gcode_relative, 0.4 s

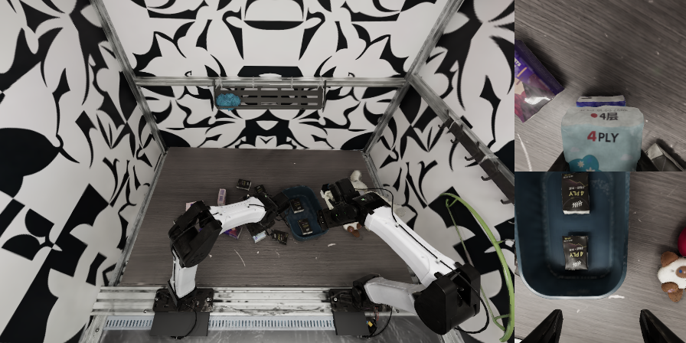R 245 -214 151, 30 9 -95, 26 -97 -1, 67. L 255 55 61, 22 14 -97, 49 -87 -1, 39. Camera -124 64 897, 62 -1 -78, 0 -100 1

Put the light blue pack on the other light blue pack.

T1 G91 G1 X0.0 Y0.0 Z0.0 A0.0 B0.0 C0.0 S67.1
T2 G91 G1 X1.0 Y0.3 Z0.2 A-0.1 B-0.1 C0.0 S34.1
